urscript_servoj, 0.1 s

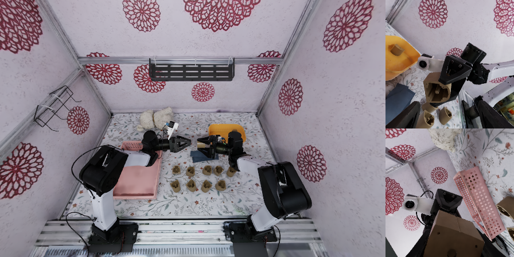R joints 11 97 43 35 -57 99, 362 -83 172, 33 93 -17, -43 -2 -90, 48. L joints -24 117 57 66 62 -53, 362 -23 193, 6 -100 5, -69 0 72, 72. Camera -52 -41 799, 64 -1 -77, -1 -100 0
servoj([0.2003, 1.6858, 0.7560, 0.6095, -1.0012, 1.7289]) # right
rq_move(116) # right
servoj([-0.4217, 2.0435, 0.9929, 1.1555, 1.0743, -0.9175]) # left
rq_move(46) # left

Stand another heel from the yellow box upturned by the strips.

servoj([0.2028, 1.6540, 0.7557, 0.6551, -0.9986, 1.7347]) # right
rq_move(169) # right
servoj([-0.4218, 2.0464, 0.9953, 1.1604, 1.0750, -0.9186]) # left
rq_move(45) # left
